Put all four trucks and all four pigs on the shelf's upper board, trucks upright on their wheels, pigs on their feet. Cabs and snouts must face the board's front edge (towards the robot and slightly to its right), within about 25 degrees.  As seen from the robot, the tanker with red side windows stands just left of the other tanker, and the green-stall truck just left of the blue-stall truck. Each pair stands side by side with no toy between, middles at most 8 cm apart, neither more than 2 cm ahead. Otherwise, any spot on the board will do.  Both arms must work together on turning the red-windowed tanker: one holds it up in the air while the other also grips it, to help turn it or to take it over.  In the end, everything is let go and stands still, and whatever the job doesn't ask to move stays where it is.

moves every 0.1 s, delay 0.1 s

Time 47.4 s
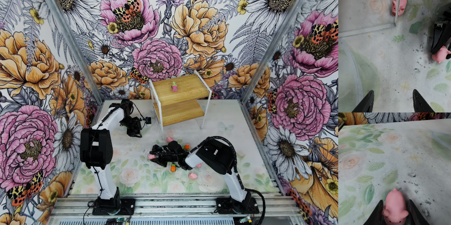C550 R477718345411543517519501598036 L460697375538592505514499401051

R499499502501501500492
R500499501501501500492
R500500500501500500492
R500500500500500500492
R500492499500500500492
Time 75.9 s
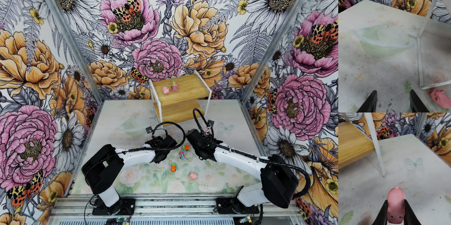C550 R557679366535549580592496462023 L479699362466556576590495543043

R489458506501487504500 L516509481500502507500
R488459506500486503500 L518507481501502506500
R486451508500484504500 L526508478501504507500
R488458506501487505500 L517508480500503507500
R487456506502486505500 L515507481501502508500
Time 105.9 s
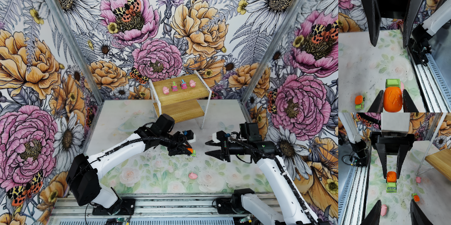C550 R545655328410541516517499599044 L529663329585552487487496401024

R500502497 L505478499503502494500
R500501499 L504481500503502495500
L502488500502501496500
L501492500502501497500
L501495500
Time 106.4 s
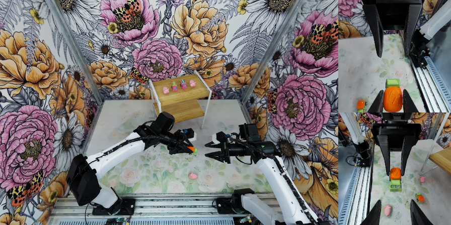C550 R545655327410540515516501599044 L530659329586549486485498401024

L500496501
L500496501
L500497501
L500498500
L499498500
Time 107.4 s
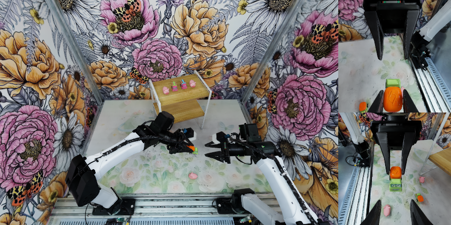C550 R545655327410540515516500599044 L530657329587547487484500401024

L500502500
L500502500
R492503502 L500502500
R485506503
R482508505500502499500 L500502500
R489505509500504499500 L500502500
R492502512501506499500 L500502500
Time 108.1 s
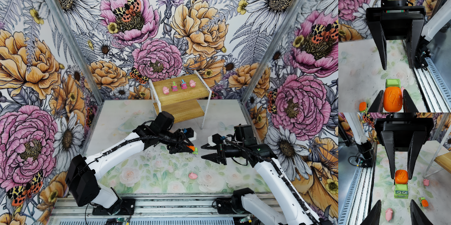C550 R539658325409539511513501599044 L530657329587547487484500401024

R492502513501505499500
R491503510501504498500
R493503510501504498500
R494503510501504498500
R494504510501504499500
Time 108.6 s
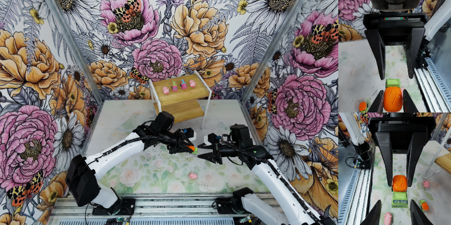C550 R536659327409540513514501599044 L530657329587547487484501401024

R495503509501504499500
R496503509501504499500
R496501509501504499500
R497501508501503499495
R499501507501503498495
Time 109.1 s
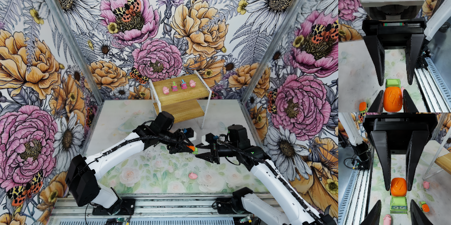C550 R534659327409539513515501599043 L530657329587547487484501401024

R500501507501503498492
R500501507501503498492
R500501506501503499492
R500500505501502499492
R500499504501501499492
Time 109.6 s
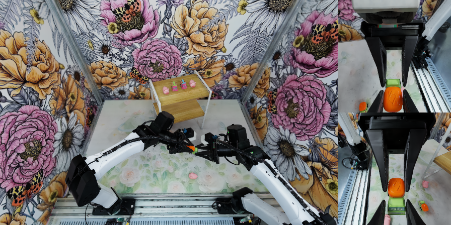C550 R534660329410540515517501598028 L530657329587547487484501401024

R500499502501501500492
R500499502501501500492
R500499502501501500492
R500499502501501500495
R500499501501500500506
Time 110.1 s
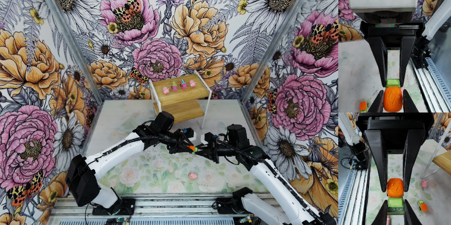C550 R534660329410540516517501598024 L530657330587547487485501401024

hold
hold
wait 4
L500501499499500501520
L500501499499500501520
L499501500499500501513
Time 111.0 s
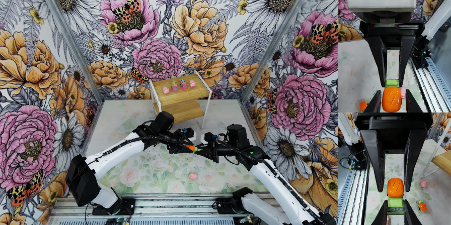C550 R534660329410541517518499598024 L530657330587547487485501401043

R500500498
R499500498
R499500498
R507499496 L494496501
R515497495 L488492502
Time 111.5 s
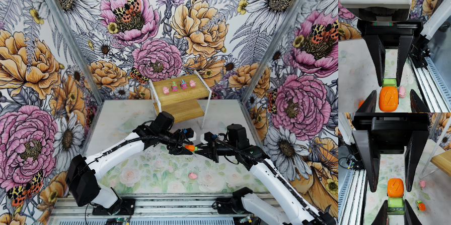C550 R534660330410541517518499598024 L530658329587548486485499401044

R525493497499504500500 L476491504500501499500
R531487500499509501500 L467489504502502497500
R524482506499511501500 L477501498503504495500
R514480512499512502500 L490516489503507495500
R507480518498512502500 L501533485502508496500
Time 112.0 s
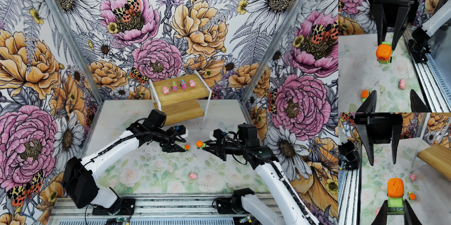C550 R544656334413540530531497595024 L521661331586549486486497401044

R506487516497511501500 L505523491503506495500
R506485523498513500500 L508521494504506494505
R506482529499515500500 L510523496505506493505
R506479536499518500500 L511533494504506494500
R505484528500515501500 L509525495504505495500
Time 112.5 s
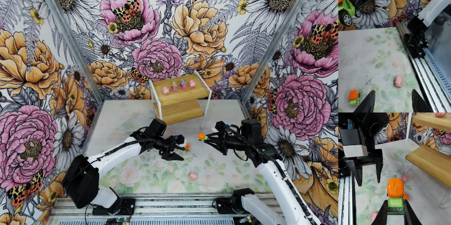C550 R546650340418541540543499590024 L522673328586548482482495402048

R504483529500515501500 L509523496504505494500
R505481532500516501500 L509523496505505493500
R504475539501518501500 L509533493504505494500
R504479530502515501500 L507525494504504495500
R504480530502516501500 L507522495504504494500
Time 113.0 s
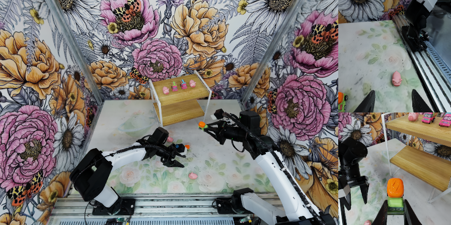C550 R547645353427542554559501580024 L523691325585548477478494403048

R505479533502517501500 L508522497505504493500
R505475540503519501500 L508532494504505494500
R505479531503515501500 L506525494503504495500
R506478533503517502500 L510520494504504494500
R506476537503519502500 L514516495505505493500
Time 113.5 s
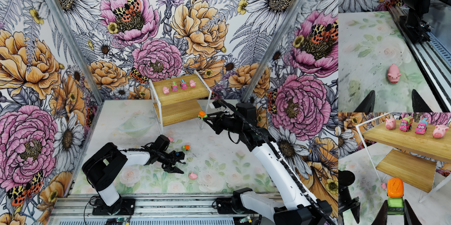C550 R547641363437543565572501569024 L525703323585547476475495403048

R505474539504519502500 L515519494504505494500
R505473540504521502500 L509513495502503495500
R506474537504521502500 L505502498502502495500
R506474534504520502500 L504493500503501495500
R507478528504517502500 L504494500502501496500
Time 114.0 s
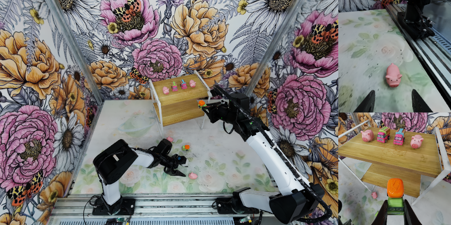C550 R547636376450544575583500555024 L528709322585545474472498404048

R507481523504515502500 L502495499501501497500
R505482519503514502500 L502496498501501497500
R503482516503512502500 L501497498
R503483514503511502500 L500498497
R504487511502510501500 L500499498
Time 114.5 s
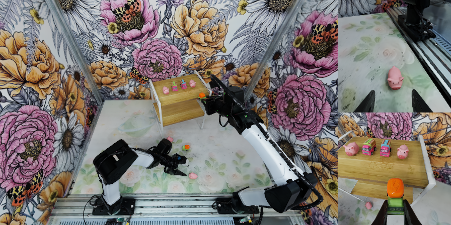C550 R547631384462542582591500542024 L528708322587543475472500404048

R504489510502510501500
R503490510501509501500
R503490510501509501500
R504490507501507501500
R504492504502505501500
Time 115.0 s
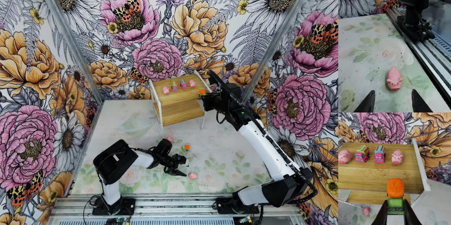C550 R547629387468542585594500535024 L528708322587543474471500404048

R504493502502504501500
R503493501502503501500
R502493501502503501500
R502493501502503501500
R502493501502502501500
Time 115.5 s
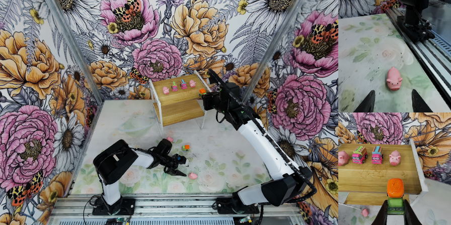C550 R547629387470542586594499533024 L528708321587543474471500404048

R501493501
R501494500
R500496500
R500497500
R500497500
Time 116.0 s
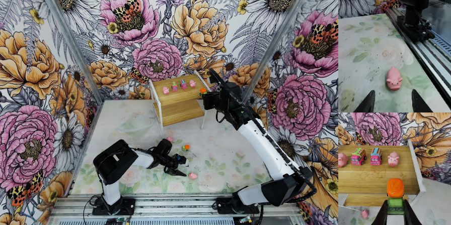C550 R548628388471541586595500532024 L528708321587543474471500404048

R500497500
R500497500
R499497500
R500497500
R500498500
R500498500
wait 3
R496499513 L511509498
R493499527 L522519495
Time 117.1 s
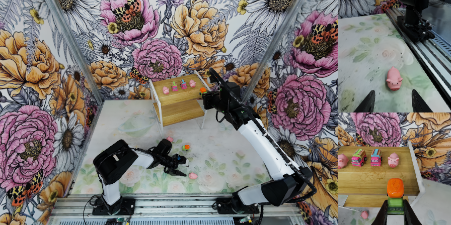C550 R548627388471540587595500532024 L529708321587542474471500404048

R492506535499501500500 L527524496
R492519537 L527524502
R495526527496501499500 L524512510503496498500
R498522520 L523504513505496496500
R500515514 L518501513504496497500
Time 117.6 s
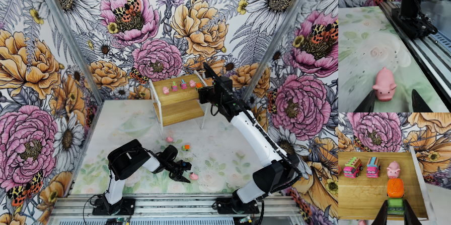C550 R544629398471540587595500532024 L535717316585544470469496405048

R500513511 L515502511504497498500
R501516510 L511501511503497498495
R501521509497501499500 L509501511503497498495
R501522508496501499500 L508501510503497499492
R501523507496501499500 L507501510503498499492
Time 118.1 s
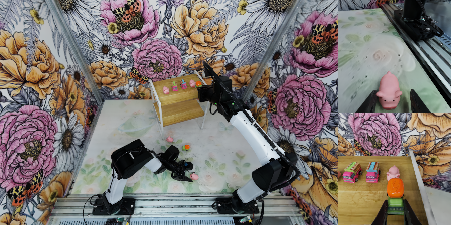C550 R543628400471537588595500531024 L537717317586543471469497405042

R502523507495501498500 L507502509503498499492
R502523506495501498500 L507502509503498499492
R502523506495500498500 L506501508502498499492
R502522506495500498500 L504500505502498500492
R502520505496500499521 L502500503501499500492
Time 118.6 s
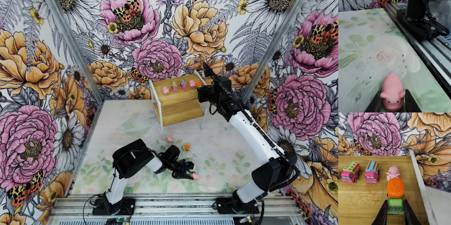C550 R544630401471538588595500531024 L539718319586543473471500404027

R501513503497500499521 L501500501500500500492
R500505500499500500512 L500493500500500500492
L500485500500500500495
R501495493 L497474502500492500495
R503492488 L495463505500485500506
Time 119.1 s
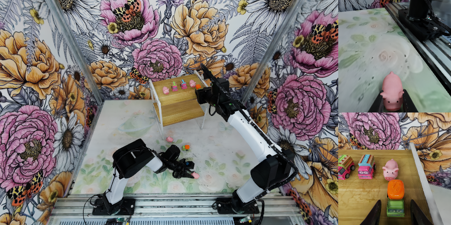C550 R544634402472541587595500531044 L539717319587544475473500404023

R507485475500499500500 L493453508500479500500
R510477462500498500500 L491454512499476501500
R510475462 L491469512498480502500
R507486460499492499500 L488475514496480504500
R504504461497486498500 L485478514495479506500
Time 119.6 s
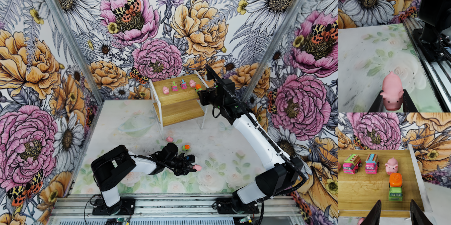C550 R546627393469538587594501533044 L539698324592540498496504400023

R502518466494485496500 L485479511495481505500
R499526470494483496500 L486471514496481504500
R493529472496480496500 L487470517496480504500
R492530474497481497500 L489471518497481504500
R491528478499480497500 L491463521498481502500
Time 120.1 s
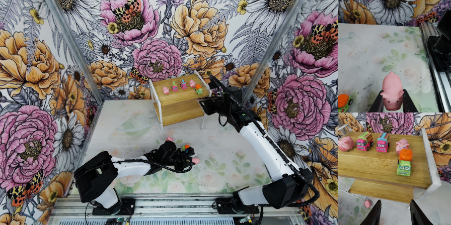C550 R547638385457547578588501547044 L535688329589544515516501401023

R490524481501479498500 L490460523499480502500
R491520483502480498500 L489463522498481502500
R491522481502480498500 L487462522498480502500
R491523480503479499500 L486462523498480502500
R492522480503480499500 L486466521498481502500
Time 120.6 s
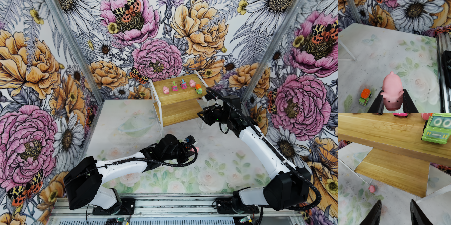C550 R546655379443552563575502566044 L534673338582546535540500408023

R492521480503480499500 L485463522499480501500
R491519480503480498500 L483462523499479501500
R492518482503481498500 L484464521499481501500
R494512486502486499500 L482462523499480501500
R495506490501491500500 L481463525499479501500
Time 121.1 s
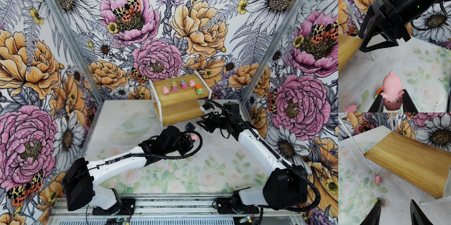C550 R545664374433553552561500579044 L531659347572546552559499419023

R496503493500494500500 L482470522499481501500
R497503494499496500500 L481474525498479502500
R497503494499497500500 L480479527497477503500
R498503495498497500500 L482484524497480503500
R498504495 L479481526498479503500
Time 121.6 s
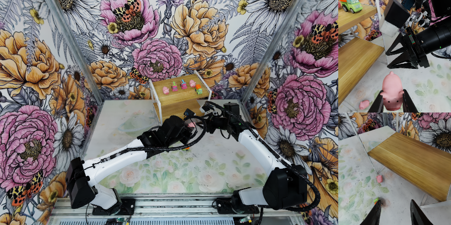C550 R544664373431552550558499581044 L528647355560546565574499433023

R499503496 L476479529498476503500
R500503496 L479483524499480502500
R500503497 L476483526499478502500
R500502498 L473484528499476502500
L473480534499472502500
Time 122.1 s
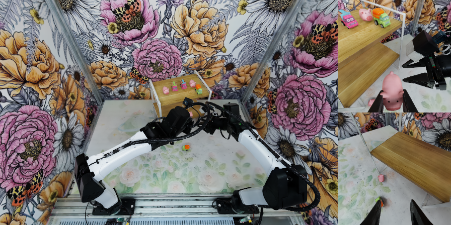C550 R543664372430553548556500583044 L525638364543546578588498453023

L472481533500471502500
L474489523500477503500
L474494518500478503500
L474496516499480503500
L477493517500480502500
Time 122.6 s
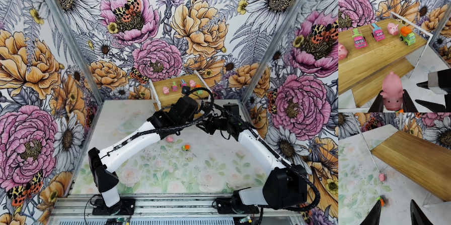C550 R544665372430553548556501583044 L522631374522545586597497477023

L478495513500484503500
L478497511500485503500
L479498509500485504500
L481497510501485503500
L481498509501486504500
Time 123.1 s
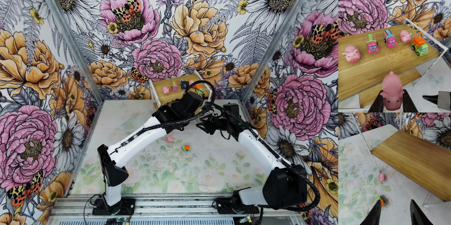C550 R544665372430553548556501583044 L520629378511544589599496490023

L481499508500485504500
L482497508501485504500
L483499506500487504500
L483503502499491505500
L484504499499494505500
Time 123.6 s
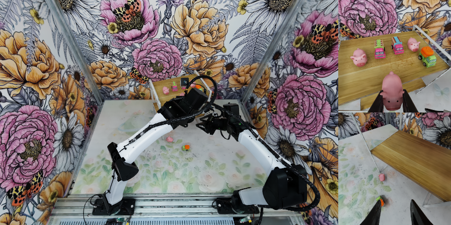C550 R544665372430553548556501583044 L519627381499543590600496503023

L485502499499495505500
L486501499500496505500
L487501499500496505500
L489500500500497503500
L491501500500498503500
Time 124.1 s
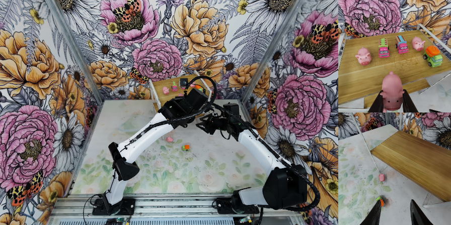C550 R543664372430553548556501583044 L517628381495543590600499506023

L493500500
L495499499
L497495498
L498494498
L498495498
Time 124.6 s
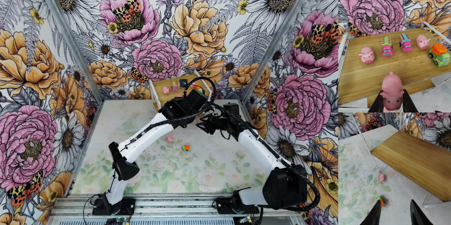C550 R543664372430553548556501583044 L515629381493543590600501507023

L498496498
L500497499
hold
L502501501
L502501501
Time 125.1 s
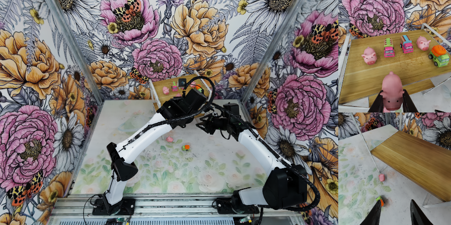C550 R544664372430553548557500582044 L514628380493543590600500507023

L502501501
L502500501
L502501501
L502500501
L502500501
L502500501
R500514496500494499500 L499502516500499499500
R499528492499488498500 L497503531500497499500
R499531491499486498500 L497505533
R498540485498483497500 L500515530
R497544480498479497500 L503523523496501502500
R497539480497481498500 L506520517497502501500
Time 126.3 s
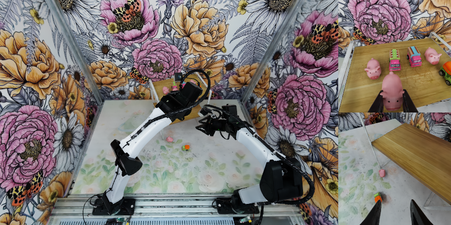C550 R544672372427556540547498588044 L511627390489541591599499513023

R498543477496479498500 L507519514
R498545473496478498500 L508518511
R499540473496480498500 L508518508498502500500
R498543472495479498500 L507517507498502500500
R498544470495478498500 L506514506
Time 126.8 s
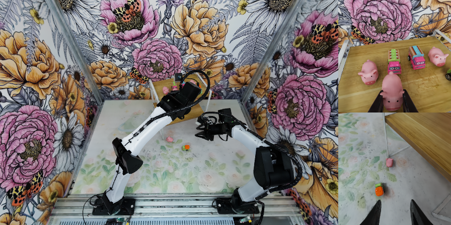C550 R543688369424561522525496597044 L511631394488542590599500513023

R498538473495481499500 L505510505
R493536475495480499500 L504509503
R488534477497478499500 L504508503
R488524480497482500500 L503509502
R491514480496488502500 L503505501
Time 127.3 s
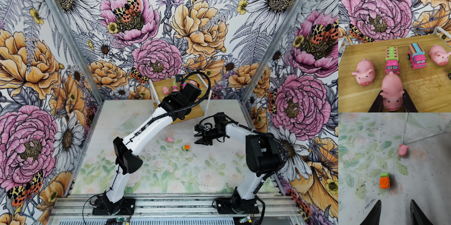C550 R542702366425565506505497600044 L512633395488542590599500513023

R495502481496493503500 L502505501
R496498484495495503500 L502504501
R496499484494496503500 L502504501
R497499484494497503500 L502503500
R497500485494498503500 L501501499499501499521
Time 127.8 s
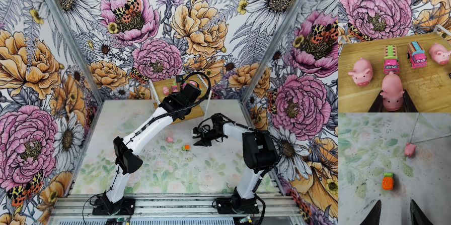C550 R541704364424565501498496600044 L512634396489543590599500512023

R498501488495499502500 L500499499500501500521
R498502491496499501500 L500498499500501500513
R499502493 L499498499
R500502496 L499492492
R501502498 L499488486
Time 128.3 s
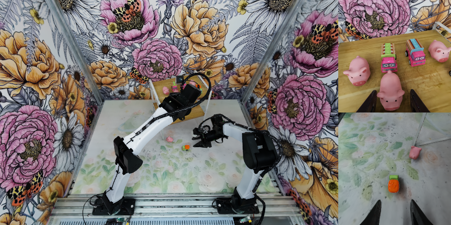C550 R540704362423564498497500600044 L513635395490543590599500511044

L501483474
L502481463
L503483463500500500500
L495486461501501500500
L485489460501502500500
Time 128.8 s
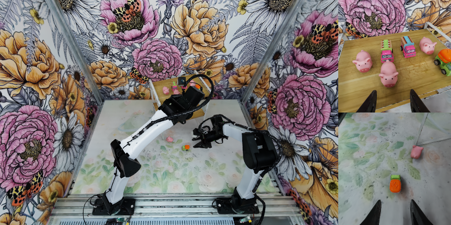C550 R540704361423564497497500600044 L515630385495544590600500506044

L474498460501502501500
L473499464502502498500
L485500478503501498500
L486506485502502498500
L483513487502503499500
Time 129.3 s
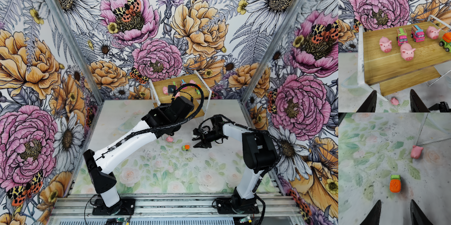C550 R540704361423564497496500600044 L503629371497543590600499503044

L484518488
L481513490501504499500
L478511495503505498500
L478515497502504499500
L478517501503506499500
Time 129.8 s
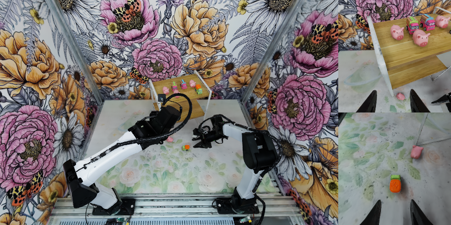C550 R540704361423564497496500600044 L491638365500544590600501499044

L480517506504508499500
L481520508503508500500
L484519513505510499500
L489518516507512498500
L491519517507512498500
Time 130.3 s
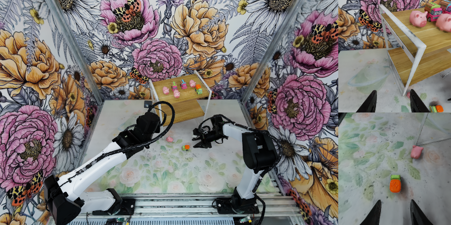C550 R540704361423564497496500600044 L479646367505542591600501494044

L497512515507511498500
L504504515507511498500
L505501514507510498500
L504501513507508498500
L504502511506507498500
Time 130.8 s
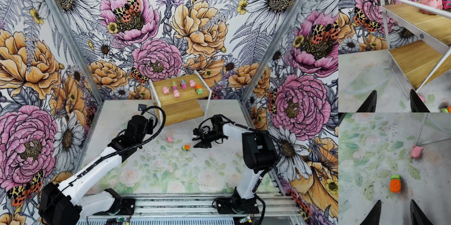C550 R540704361423564497496500600044 L474654372513538592599501485044

L505501509505506498500
L504500509505505498500
L503500509504505498500
L502502508504504499500
L503502508503504499500
